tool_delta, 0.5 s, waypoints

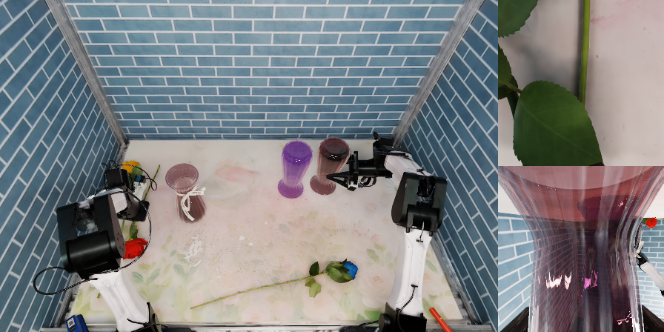R 293 783 641, -95 23 21, -22 -2 -98, 86. L -384 878 508, -11 93 35, 98 15 -10, 4. Camera 893, 0 77 64, 100 0 0

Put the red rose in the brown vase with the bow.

R442498484502505497474 L521494420508496512496
